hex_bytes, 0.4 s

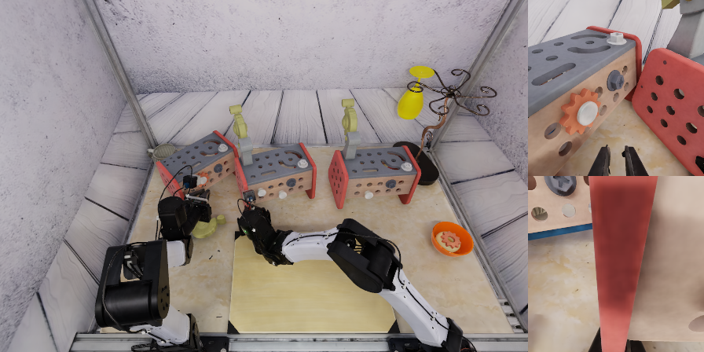R -68 798 536, -29 34 90, 95 1 30, 13. L -200 714 538, 24 25 94, 97 -2 -24, 11. Camera 848, -2 76 65, 100 2 0

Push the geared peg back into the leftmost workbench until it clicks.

801801804800800800FFF80280B7FE7F880A809E5F
